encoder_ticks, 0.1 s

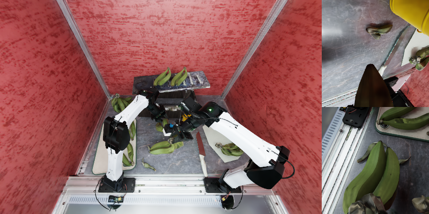R joints 43 91 97 -77 -37 -59, 172 -3 272, -22 60 -77, 95 32 -2, 26. L joints -25 120 113 -75 40 -45, 343 23 180, -18 -63 -76, 34 -76 55, 33. Camera -51 59 797, 63 -1 -77, 0 -100 1
2539,3089,3157,1169,1629,1378,26,1766,3409,3330,1200,2502,1536,33

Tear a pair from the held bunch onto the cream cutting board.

2539,3090,3161,1171,1647,1386,16,1782,3410,3360,1138,2523,1569,23
